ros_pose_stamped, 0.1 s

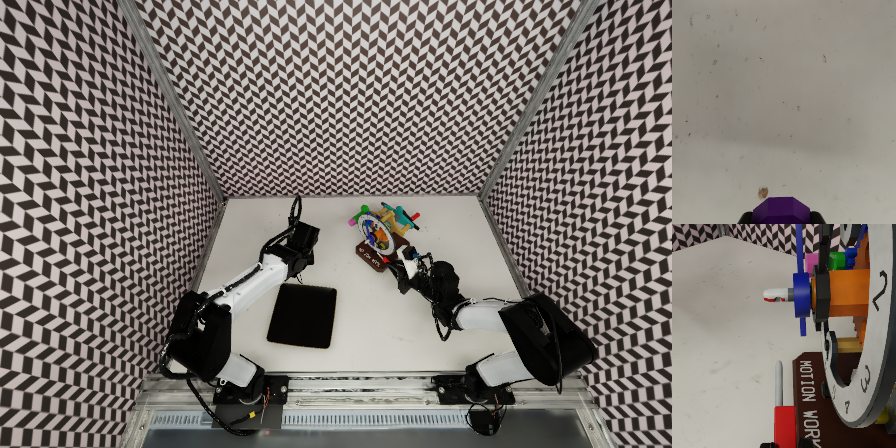R 326 -103 123, 71 66 -25, 68 -73 -2, 9. L 368 199 135, 64 16 -75, 16 -98 -8, 24. Camera -120 56 881, 63 1 -78, 0 -100 -2
right_pose: {position: {x: 0.3260, y: -0.1034, z: 0.1229}, orientation: {x: -0.736, y: -0.284, z: -0.569, w: 0.232}}
right_gripper: {position: 0.0090}
left_pose: {position: {x: 0.3677, y: 0.1988, z: 0.1350}, orientation: {x: -0.933, y: -0.060, z: -0.348, w: 0.065}}
left_gripper: {position: 0.0242}

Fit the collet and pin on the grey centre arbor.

right_pose: {position: {x: 0.3262, y: -0.1028, z: 0.1246}, orientation: {x: -0.734, y: -0.284, z: -0.572, w: 0.232}}
right_gripper: {position: 0.0000}
left_pose: {position: {x: 0.3974, y: 0.1840, z: 0.1884}, orientation: {x: -0.884, y: 0.032, z: -0.456, w: 0.100}}
left_gripper: {position: 0.0000}
